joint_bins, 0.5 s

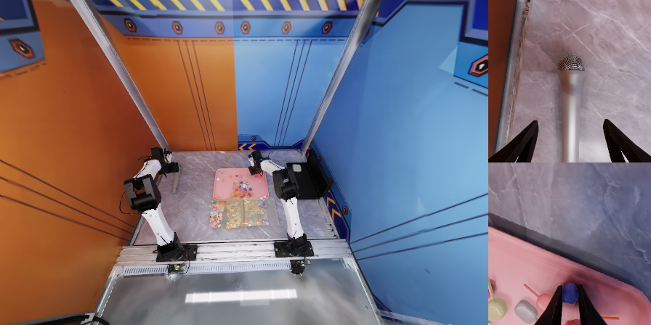R joints 18 134 101 -30 -3 -4, 520 -129 21, 42 18 -89, 38 -92 -1, 17. L joints 17 120 96 -38 6 9, 491 443 102, 47 6 -88, 13 -99 1, 72. Camera -130 -42 892, 65 -2 -76, -3 -100 0

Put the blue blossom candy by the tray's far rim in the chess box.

121 110 139 98 125 121 30 128 128 128 128 128 128 201
